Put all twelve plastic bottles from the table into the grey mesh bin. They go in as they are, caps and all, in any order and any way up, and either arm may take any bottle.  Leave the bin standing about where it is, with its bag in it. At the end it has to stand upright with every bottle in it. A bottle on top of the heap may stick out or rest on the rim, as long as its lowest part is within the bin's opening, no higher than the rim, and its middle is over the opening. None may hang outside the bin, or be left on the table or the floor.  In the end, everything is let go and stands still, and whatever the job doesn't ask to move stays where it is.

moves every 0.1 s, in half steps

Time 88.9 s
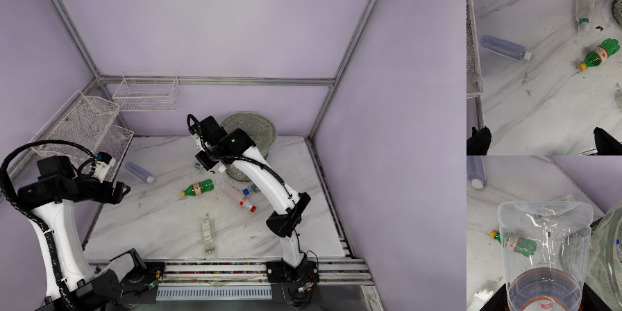C550 R480639370470577556571479567061 L399649337515580558597500476092

R587314618568528527500
R598340621561530521500
R605372626554534513500
R601444627534534504500
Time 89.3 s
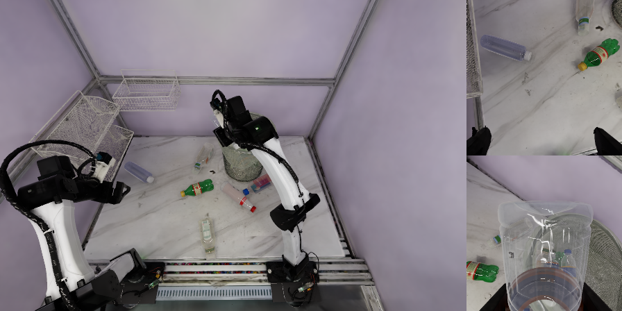C550 R497624388477562575582470549061 L399649337515580558597500476092

R590498627517532496500
R576536617505526495500
R566550609500524498500
R558560590495518503500
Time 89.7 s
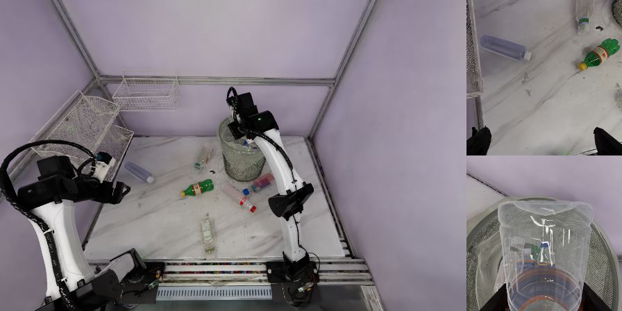C550 R512638406494568573586467539061 L399649337515580558597500476092

R548566582494514509500
R530574563487510518500
R514578551486508523500
R497572536484506531500
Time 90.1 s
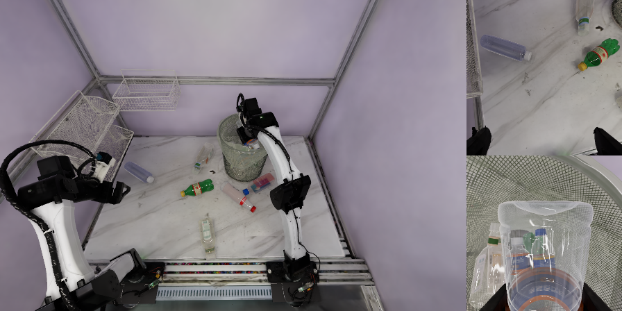C550 R520657412497580560589474538061 L399649337515580558597500476092

R486566525485504535500
R477560517484504539500
R472560512484506541500
R470556505482506541500
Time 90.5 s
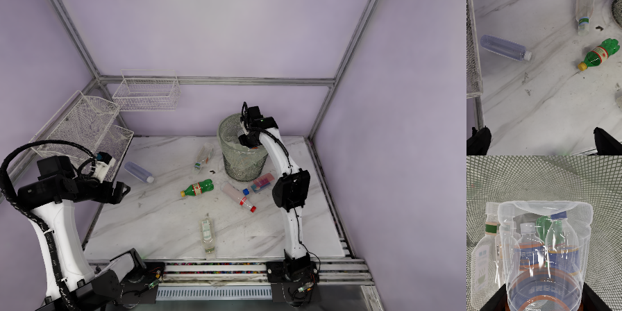C550 R521672411490588546592491538061 L399649337515580558597500476092

R469556499482506541500
R477542501487506530500
R485528504493506521500
R486494517505506514521
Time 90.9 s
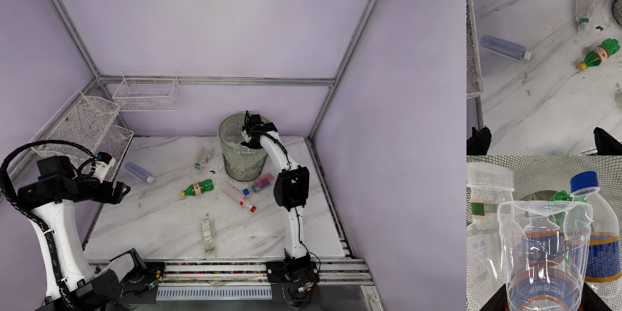C550 R520685406481593530593508535061 L399649337515580558597500476092

R486480523512504511521
R487472528514502510513
R485472527515502508500
R485470527515502508500
